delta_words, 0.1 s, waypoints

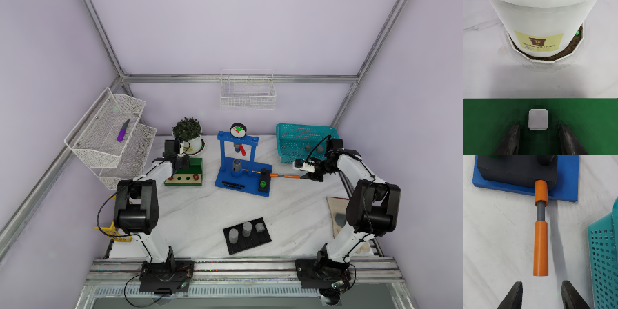R 341 754 499, -44 85 29, 15 -25 96, 38. L -245 770 584, 0 76 65, 100 0 0, 37. Camera 869, 0 77 63, 100 0 0

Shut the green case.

R up 1 away 1 tipaway 0 open 1 L left 1 up 2 away 14 tipaway 1 close 1
